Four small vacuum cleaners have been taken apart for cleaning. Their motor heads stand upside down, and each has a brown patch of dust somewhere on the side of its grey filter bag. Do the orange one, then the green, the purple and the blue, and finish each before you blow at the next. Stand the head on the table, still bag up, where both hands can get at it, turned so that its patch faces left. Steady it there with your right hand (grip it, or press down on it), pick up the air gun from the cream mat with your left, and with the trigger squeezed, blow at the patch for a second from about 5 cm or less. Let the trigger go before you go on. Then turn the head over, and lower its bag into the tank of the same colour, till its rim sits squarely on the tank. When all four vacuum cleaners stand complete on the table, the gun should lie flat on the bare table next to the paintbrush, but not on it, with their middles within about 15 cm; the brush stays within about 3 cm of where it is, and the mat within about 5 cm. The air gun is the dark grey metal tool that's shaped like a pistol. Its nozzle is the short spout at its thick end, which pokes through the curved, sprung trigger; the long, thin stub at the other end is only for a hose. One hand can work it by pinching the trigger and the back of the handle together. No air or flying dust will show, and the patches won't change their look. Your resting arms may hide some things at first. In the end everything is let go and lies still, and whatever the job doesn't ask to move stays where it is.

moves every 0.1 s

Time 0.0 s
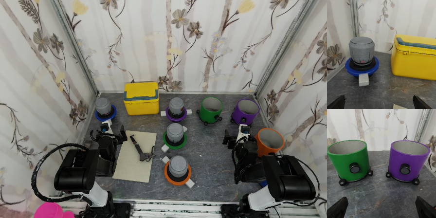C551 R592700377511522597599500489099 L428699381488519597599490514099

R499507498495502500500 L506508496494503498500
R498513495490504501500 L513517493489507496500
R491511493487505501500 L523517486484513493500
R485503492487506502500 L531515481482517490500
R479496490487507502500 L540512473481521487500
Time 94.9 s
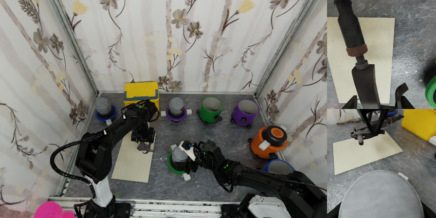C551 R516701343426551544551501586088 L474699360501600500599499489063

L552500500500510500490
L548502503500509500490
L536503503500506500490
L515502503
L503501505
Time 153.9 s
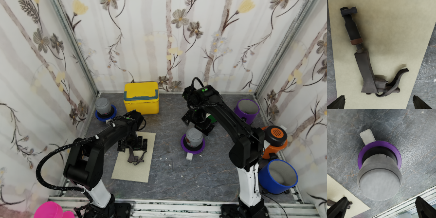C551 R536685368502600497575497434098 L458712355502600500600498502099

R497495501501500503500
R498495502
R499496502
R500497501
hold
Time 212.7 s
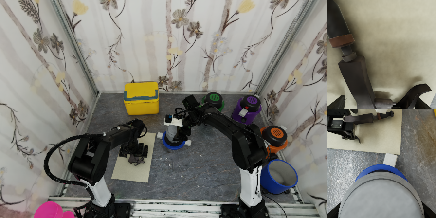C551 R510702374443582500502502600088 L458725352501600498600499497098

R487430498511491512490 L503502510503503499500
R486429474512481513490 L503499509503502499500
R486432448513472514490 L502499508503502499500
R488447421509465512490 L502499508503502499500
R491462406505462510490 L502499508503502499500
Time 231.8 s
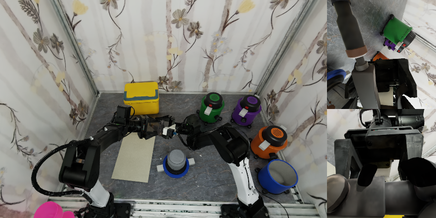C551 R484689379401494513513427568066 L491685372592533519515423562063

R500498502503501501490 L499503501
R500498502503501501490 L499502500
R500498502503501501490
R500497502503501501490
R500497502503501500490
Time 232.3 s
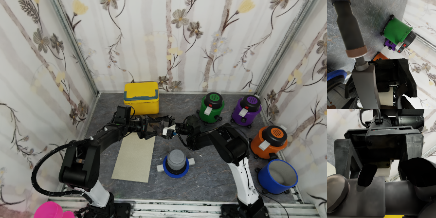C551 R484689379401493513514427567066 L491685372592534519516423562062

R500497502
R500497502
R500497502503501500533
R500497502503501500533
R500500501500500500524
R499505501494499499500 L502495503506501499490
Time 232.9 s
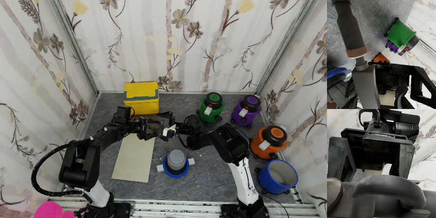C551 R484687379401490514516422560099 L490687372591536518515429568062

R499505501493499499500 L502495503507502499490
R499506501493499498500 L502496502506502499490
R509504497495498499500 L502496502506502499490
R520503492496496500500 L502496502506502499490
R536510489489497494500 L500502497505503503490
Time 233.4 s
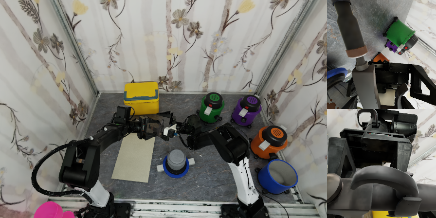C551 R487687380402490515517423562099 L490687372592536518515427567063

R551519487481497488500 L497509492504504508490
R544510483477496485500 L492514487504507514490
R526503475476493485500 L490511484506511518490
R506511461472489483500 L488504484510516521490
R498524451467488482500 L487498485513520523490
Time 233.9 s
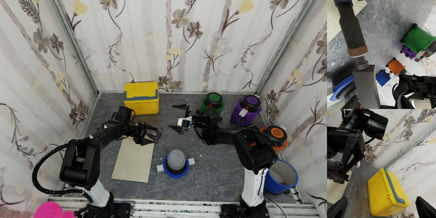C551 R505677385403499526518428567099 L486695366584553511532435569062

R499532450464489481500 L483500482513525527490
R501533448463490481500 L479505477510528531490
R502532446463492481500 L473508474508533536490
R503528444464493481500 L469509471506538540490
R504523441464494481500 L467508472505541542490
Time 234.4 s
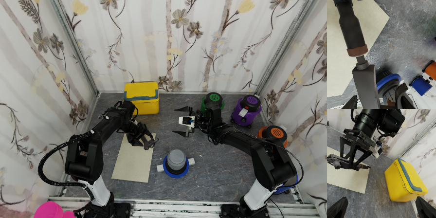C551 R509676376406522524509446584099 L476698361557582495573452548062

R504521437465495480500 L465507473504543543490
R507522430463497479500 L468505476502539539490
R511525423462498478500 L472502480501536535490
R515527416460499476500 L481499487500527525490
R518528412459501475500 L488496492501520517490
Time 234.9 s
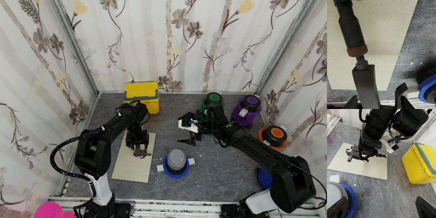C551 R514674359416550520506471596099 L467703353508598479600493505062

R510530419464500479500 L494493497501512510490
R502532426471498484500 L497492499502508506490
R497539441475496489500 L500491500502505503490
R498546452477495491500 L502491500502505502490
R500543461479495493500 L503491500501504501490
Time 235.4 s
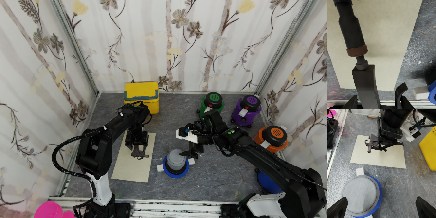C551 R515678346424563515507485599099 L465704353501598479600498500062

R499534464482495495500 L503491500501504501490
R497527466484494496500 L503492500501503501490
R496525466484493497500 L501495499
R496523467485493498500 L500498499
R496523467485492498500
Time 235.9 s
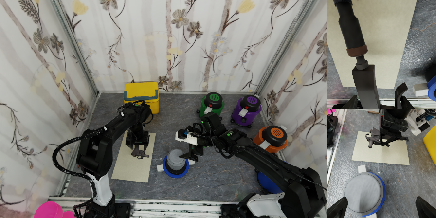C551 R516681345426566514508488599099 L466702353500598480600500496062

R497520470486493498500
R498512478489495499500
R499505486492496501500
R499501492496497501500
R499500496
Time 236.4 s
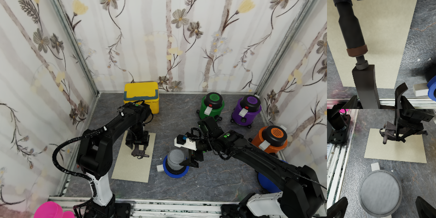C551 R515686337427568502503500600099 L466702353499598480600500496062

hold
hold
hold
hold
hold
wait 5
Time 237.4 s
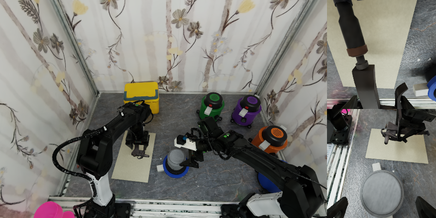C551 R515686337427568501502501600099 L466702353499598480600500496062

R495504506503501502500
R490508510505502503500
R488523507503502502500
R488534503501502501500
R490534502500502500500
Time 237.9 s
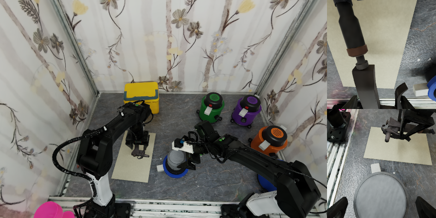C551 R513694337426567500500500600099 L466702353499598480600500496062

R492527504500503500500
R493516506501503500500
R495511505
R497507504
R499505503
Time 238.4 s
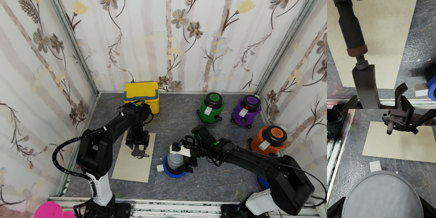C551 R511701337426567500501501600099 L466702353499598480600500496062

R499503503
R500502502
R500503501
R501503501
R501502501
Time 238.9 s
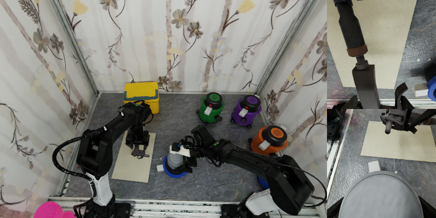C551 R511701337426568502502500600099 L466702353499598480600500496062

hold
hold
hold
hold
hold
R500499500500499500471
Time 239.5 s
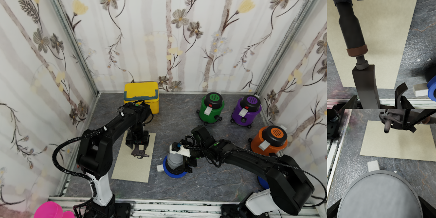C551 R511701337427568502503500600093 L466702353499598480600500496062

R500499500500499500471
R500499500500500500483
R500499500500500500483
R500499500500500500483 L508499498500498499490
L517499496499496500490
L532499493500497500490
L543500492499498500490
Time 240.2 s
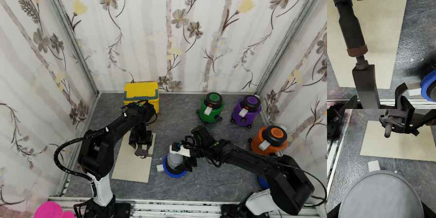C551 R511701337427568502503500600088 L470700353499598482600500496062

L538503491498499500490
L528505493497499500490
L511505494496497501490
L503505498497496501490
L499504498497496502490
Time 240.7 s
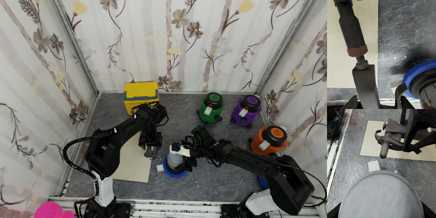C551 R511701337427568502503500600088 L482700351501598483600498493062

L498504498497497502490
L498504498497498502490
L498505497497498502490
L498504497497498502490
L498502497
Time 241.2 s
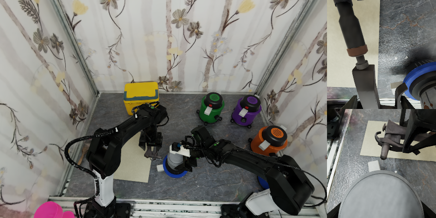C551 R511701337427568502503500600088 L482701351500598481600499495062

L498501498
hold
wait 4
L492495502501502500490
L484489504501503500490
L462491511504503499490
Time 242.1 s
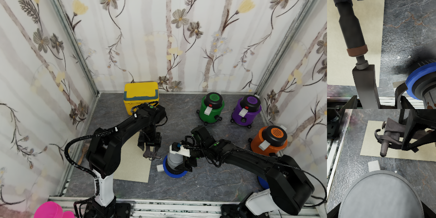C551 R511701337427568502503500600088 L479701351499598479600500496062

L444493516507503498490
L428500516510503498490
L421506516512504499490
L423512516514505499490
L425516518515506500490
